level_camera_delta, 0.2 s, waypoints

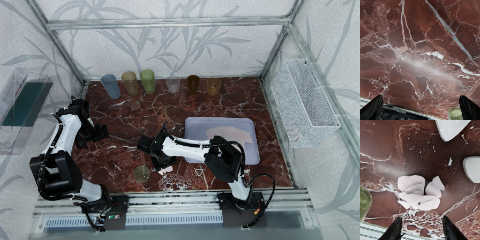R -78 905 291, 0 100 0, 92 1 40, 51. L -395 838 379, 0 100 -1, 89 0 45, 94. Camera 963, -1 86 51, 100 1 0

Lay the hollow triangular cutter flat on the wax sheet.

R544495495499494498501 L500500500500500500501
